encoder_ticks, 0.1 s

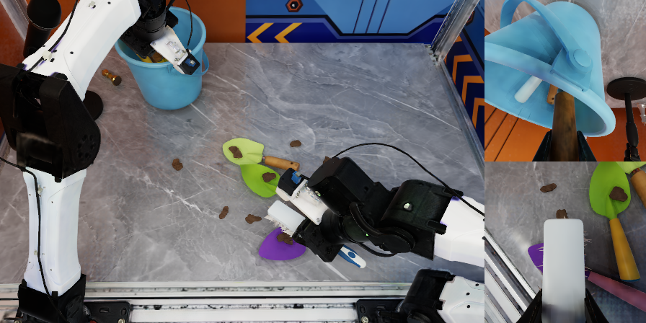R joints 53 56 33 -39 -1 4, 142 -112 96, 28 39 -88, 76 -65 -4, 32. L joints -19 128 132 -67 -21 112, 517 194 210, 51 23 -83, -73 62 -28, 22. Camera -116 4 720, 55 -1 -84, -1 -100 0
2653,2690,2429,1606,2038,2095,32,1834,3505,3549,1281,1806,3327,22

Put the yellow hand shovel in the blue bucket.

2653,2690,2429,1606,2038,2095,0,1831,3516,3575,1262,1780,3339,0
